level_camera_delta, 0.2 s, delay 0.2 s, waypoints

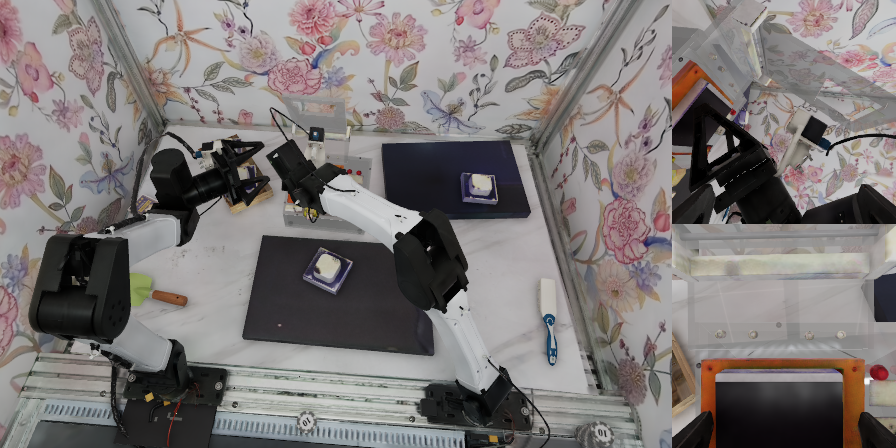R -42 720 612, 8 63 77, 99 3 -13, 93. L -156 630 567, 83 5 56, -1 -99 11, 93. Camera 865, 0 83 55, 100 -1 0

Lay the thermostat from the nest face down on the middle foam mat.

R500496499499500501501 L503480491510502500501
